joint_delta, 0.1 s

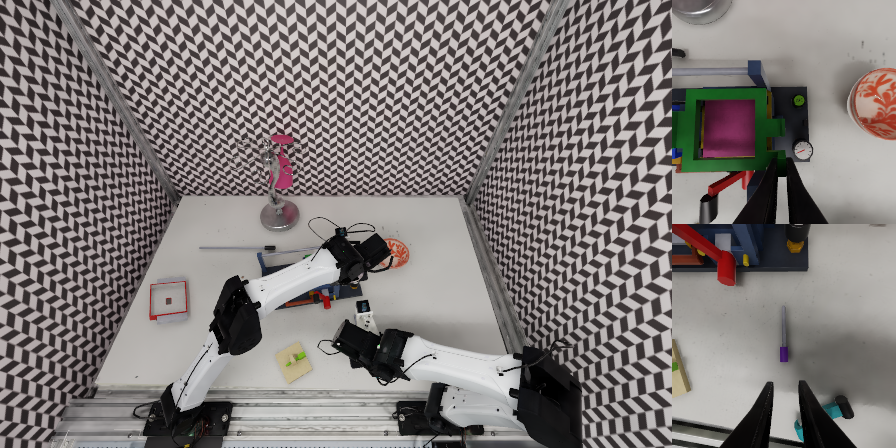R joints 64 67 35 -41 22 51, 157 -129 59, 45 8 -89, 17 -99 -1, 27. L joints -57 135 127 -68 -28 -63, 347 -79 109, 49 7 -87, 16 -99 1, 8. Camera -107 -60 880, 63 0 -77, 0 -100 -1

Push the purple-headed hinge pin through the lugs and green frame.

R500500500500500500501 L503501494502500498492
